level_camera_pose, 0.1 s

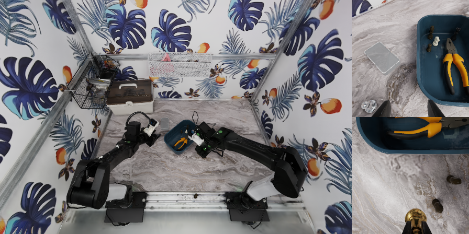R 131 752 367, -21 95 21, 71 0 70, 11. L -120 743 477, 56 54 62, 73 2 -68, 42. Camera 875, 0 78 63, 100 1 0
R533688342479595521571500570011 L470686369556554562573502432042

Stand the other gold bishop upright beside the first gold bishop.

R546686353483595525582499557000 L486687367541572557581500442036
